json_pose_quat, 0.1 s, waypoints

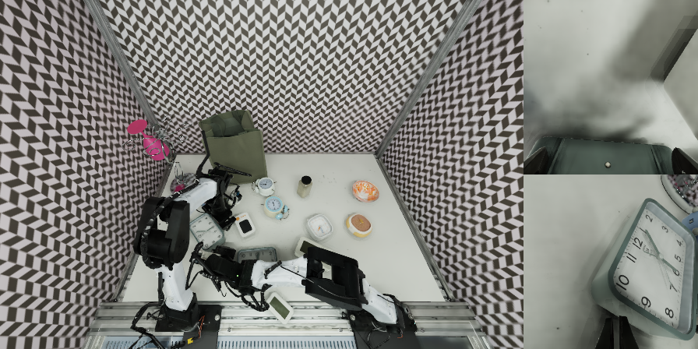R 197 251 35, 59 56 -58, 81 -34 48, 2. L 324 244 37, -6 6 -100, -69 -72 0, 92. Camera -42 65 794, 63 1 -78, 0 -100 -1
{"right": {"position": [0.197, 0.251, 0.035], "rotation": [0.031, -0.681, -0.572, -0.457], "gripper": 0.002}, "left": {"position": [0.324, 0.244, 0.037], "rotation": [0.014, -0.927, 0.372, 0.040], "gripper": 0.092}}

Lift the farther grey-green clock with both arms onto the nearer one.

{"right": {"position": [0.200, 0.246, 0.029], "rotation": [0.028, -0.685, -0.564, -0.460]}, "left": {"position": [0.318, 0.247, 0.035], "rotation": [0.020, -0.905, 0.424, 0.042], "gripper": 0.093}}
